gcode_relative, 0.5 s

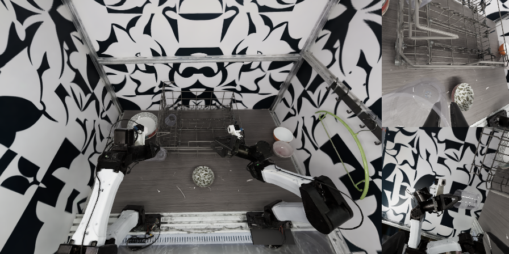R 260 -53 287, 26 95 15, 27 8 -96, 86. L 254 213 257, 56 -48 -68, -8 -84 54, 10. Camera -129 63 888, 63 -1 -78, -2 -100 0

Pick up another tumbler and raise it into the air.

T1 G91 G1 X0.4 Y-0.4 Z-0.4 A0.1 B-0.2 C0.0 S86.6
T2 G91 G1 X-2.0 Y-45.7 Z25.8 A-13.3 B-4.6 C0.6 S0.0
